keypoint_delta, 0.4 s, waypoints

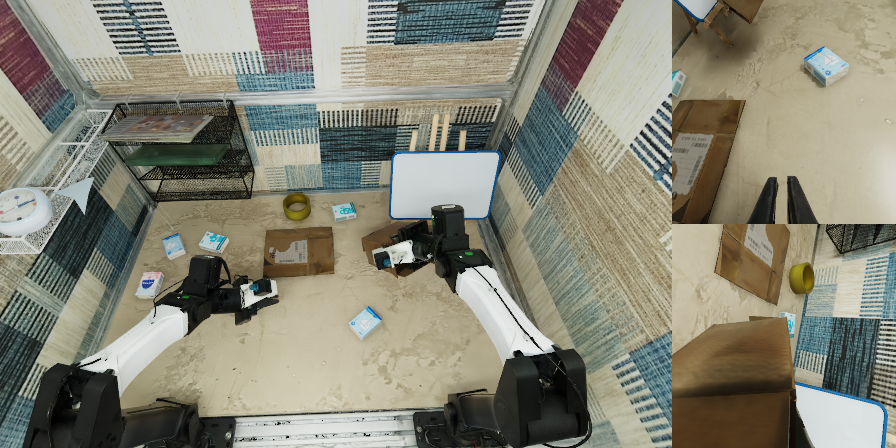R 126 692 495, -52 56 64, -19 -81 55, 3. L -177 776 377, 78 55 29, 18 24 -95, 6. Camera 901, -2 79 62, 100 3 0

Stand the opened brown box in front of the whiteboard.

R539503531560554466564571471 L512518505427560529424546540
